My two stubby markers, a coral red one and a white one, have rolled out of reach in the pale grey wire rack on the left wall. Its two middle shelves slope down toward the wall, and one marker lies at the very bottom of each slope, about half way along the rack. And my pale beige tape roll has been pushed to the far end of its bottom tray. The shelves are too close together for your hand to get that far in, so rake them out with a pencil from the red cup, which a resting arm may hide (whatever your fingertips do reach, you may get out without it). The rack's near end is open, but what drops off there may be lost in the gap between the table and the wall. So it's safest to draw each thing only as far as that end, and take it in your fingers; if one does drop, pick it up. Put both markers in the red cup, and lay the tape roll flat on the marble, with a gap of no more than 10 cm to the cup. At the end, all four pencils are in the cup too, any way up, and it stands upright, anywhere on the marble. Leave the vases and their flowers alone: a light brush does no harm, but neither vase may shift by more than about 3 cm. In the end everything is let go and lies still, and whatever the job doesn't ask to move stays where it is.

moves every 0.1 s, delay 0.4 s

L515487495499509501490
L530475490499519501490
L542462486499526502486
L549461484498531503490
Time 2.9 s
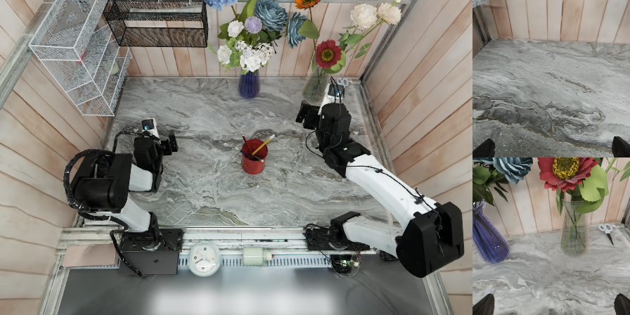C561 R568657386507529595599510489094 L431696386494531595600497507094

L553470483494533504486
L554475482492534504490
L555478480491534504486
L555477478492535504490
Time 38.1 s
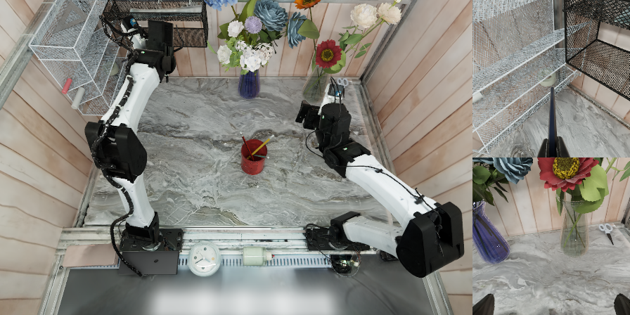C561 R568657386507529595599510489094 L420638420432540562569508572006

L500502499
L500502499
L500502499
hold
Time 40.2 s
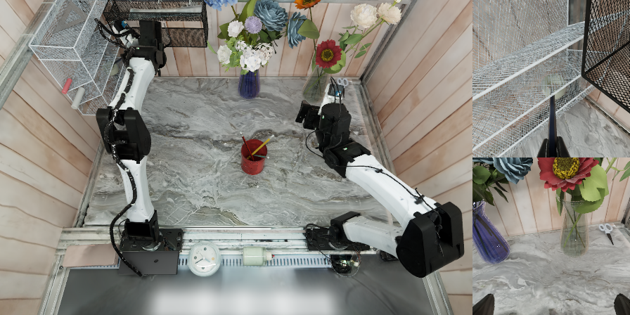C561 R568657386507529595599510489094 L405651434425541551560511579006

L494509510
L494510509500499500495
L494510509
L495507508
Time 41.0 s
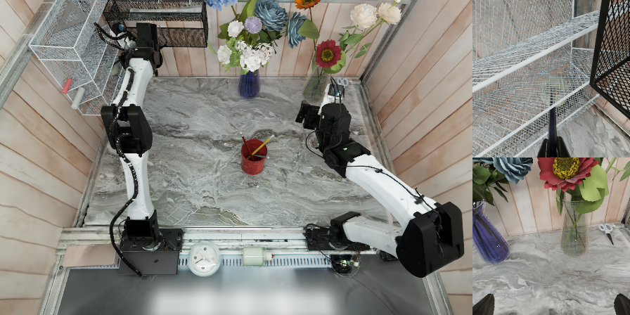C561 R568657386507529595599510489094 L398659439422542547556512582006

L500500504
L500500504
L500501503
L500501502
hold
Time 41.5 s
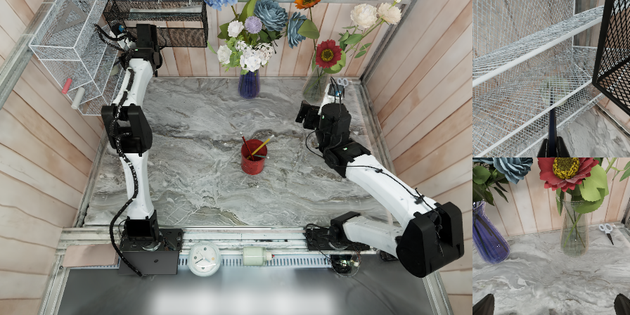C561 R568657386507529595599510489094 L398659439422542547556512582006

hold
hold
hold
hold
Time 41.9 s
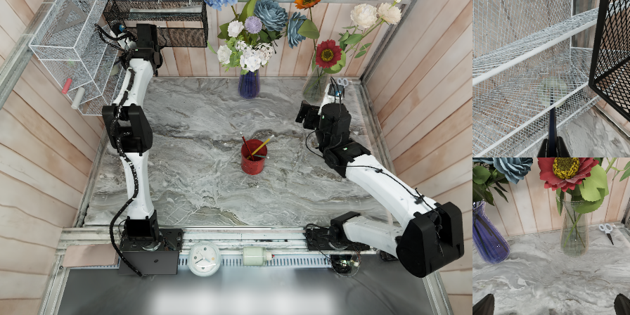C561 R568657386507529595599510489094 L398660440422541548556511582006

L499500496499499500495
L500499492499498499495
L500499486498497499495
L500498481497496498495
L500496476497495498495
L501494472497494498495
L501491470497494498495
L502490467496494499494
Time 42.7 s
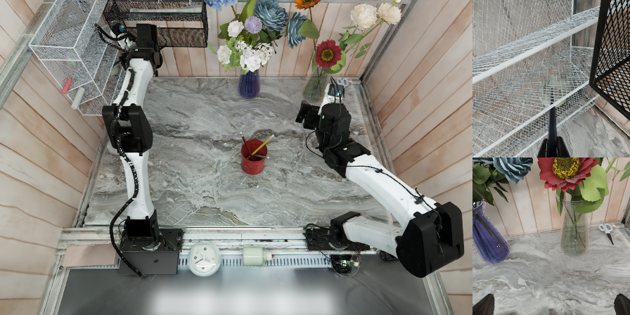C561 R568657386507529595599510489094 L398660440422542547556512582006

L502491467495494499494
L503492466495494499494
L504492467495494500494
L504493466495494500494
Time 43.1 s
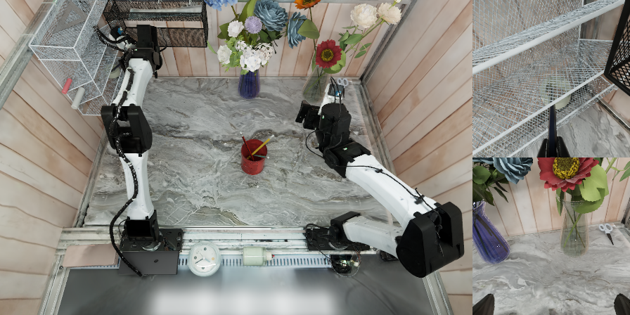C561 R568657386507529595599510489094 L398661436422545544554511584006

L504494466494494500494
L504494466494494500495
L505494466494494500494
L506495465494495500494
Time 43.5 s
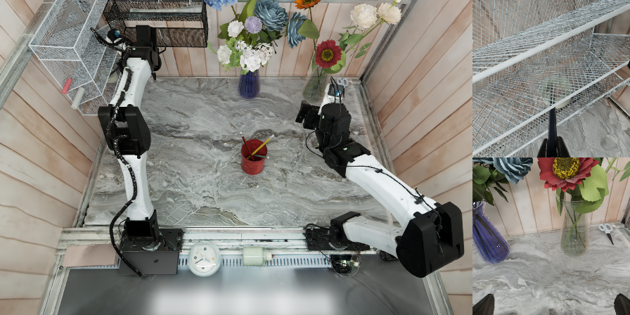C561 R568657386507529595599510489094 L397660431421547539550512586006

L506496465493495501494
L506496465493495501494
L506496466493495501494
L506497466492495501494
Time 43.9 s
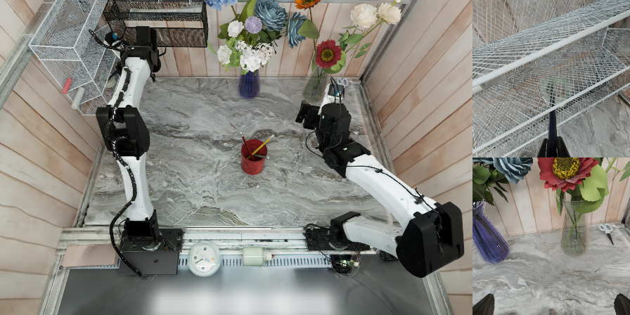C561 R568657386507529595599510489094 L397660426420549534546513588006

L505497465492495501494
L505497465492495501494
L505498464492495501494
L506498464491495501494
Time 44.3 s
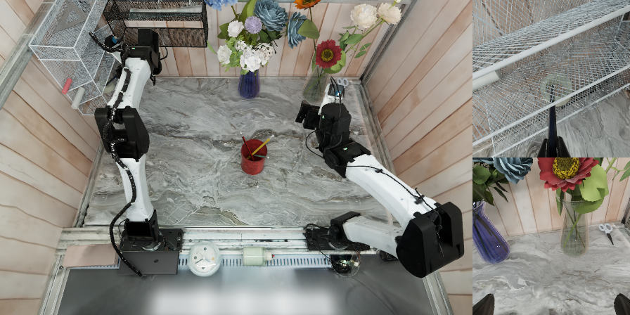C561 R568657386507529595599510489094 L398660420419550530542515589006

L506499465491495501494
L506499465490495501494
L506499464490496502494
L506498464490496502494
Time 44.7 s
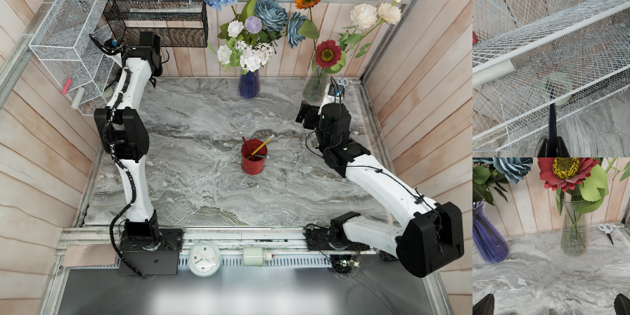C561 R568657386507529595599510489094 L399660415417551525538518591006

L505498465491496502494
L505497467491496501494
L504497469492497501494
L504497471492497501494
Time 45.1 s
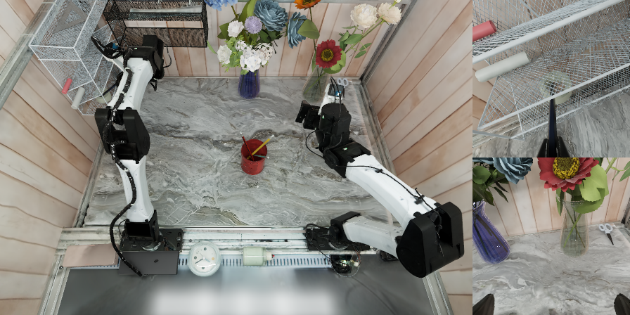C561 R568657386507529595599510489094 L399661410416550520534521592006

L505497474492498501495
L505496476493498501494
L505496479494499501494
L504496482494500500495
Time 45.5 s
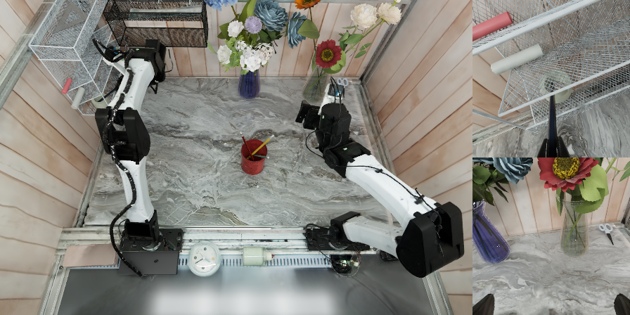C561 R568657386507529595599510489094 L400661406415550515531525592006

L504496483495500500495
L504495484495500500494
L504496484495500500495
L504496486495500500495
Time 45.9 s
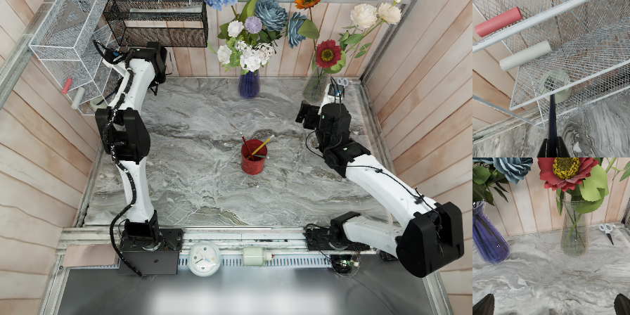C561 R568657386507529595599510489094 L400662403414550512529527592006

L502495490
L501496494
L500496498
L500497500
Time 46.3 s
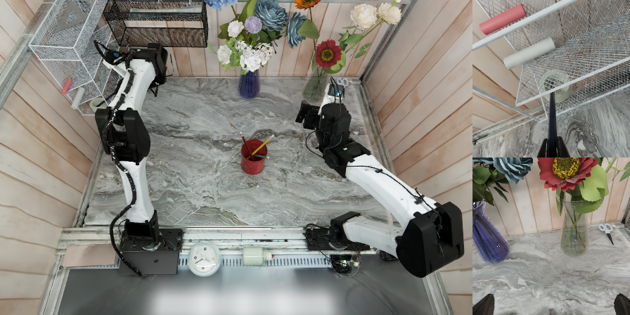C561 R568657386507529595599510489094 L401662401414550511529530591006

L500498502
L500498502
L500498502
L500498502
